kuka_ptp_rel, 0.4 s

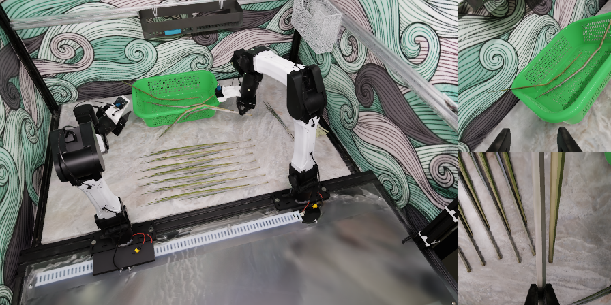R joints 16 102 90 -71 -7 -55, 333 -183 149, 8 15 -99, 95 -31 3, 6. L joints 7 86 35 38 38 42, 412 246 187, 83 -53 -18, -53 -65 -55, 41. Camera -509 94 929, 63 -17 -75, -26 -97 0

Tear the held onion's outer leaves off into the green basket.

R: PTP_REL {A1 1.90, A2 -6.49, A3 1.02, A4 -3.42, A5 -1.39, A6 9.70}
R: GRIP(3.6)
L: PTP_REL {A1 -8.46, A2 -1.60, A3 -0.65, A4 0.14, A5 -8.52, A6 -2.12}
L: GRIP(41.6)
